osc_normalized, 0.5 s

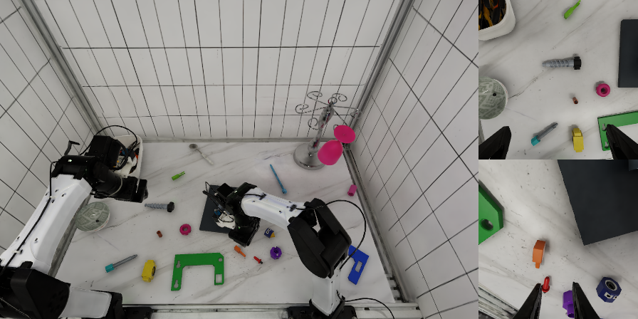R 227 -81 60, -7 -5 -100, 87 -50 -3, 33. L 304 274 231, 34 -4 -94, -13 -99 -1, 94. Camera -126 -65 893, 65 0 -76, 0 -100 -1

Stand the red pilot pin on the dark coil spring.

[-0.132, -0.077, -0.029, -0.060, 0.036, -0.116, 0.28, 0.000, 0.000, 0.000, 0.000, 0.000, 0.000, -1.00]
